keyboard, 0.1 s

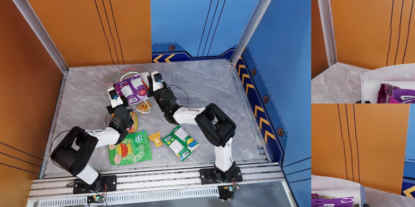R -35 731 585, -44 -8 89, 89 4 45, 3. L -222 738 496, -49 -5 87, 87 0 49, 3. Camera 954, 0 86 51, 100 1 0

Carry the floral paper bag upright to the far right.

R> s1 x3 L> d1 f1 x3
